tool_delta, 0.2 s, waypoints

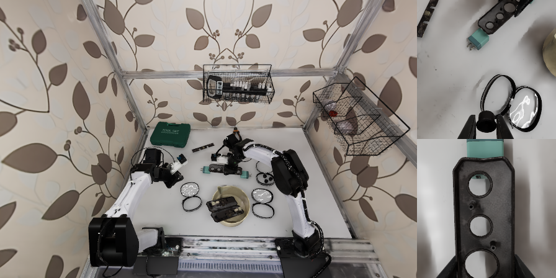R 65 844 518, -34 94 7, 17 -1 99, 50. L -168 738 418, 49 80 35, 59 -1 -81, 20. Camera 887, -3 75 66, 100 4 0

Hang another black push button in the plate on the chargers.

R495500514501498502494 L500500500500500500497
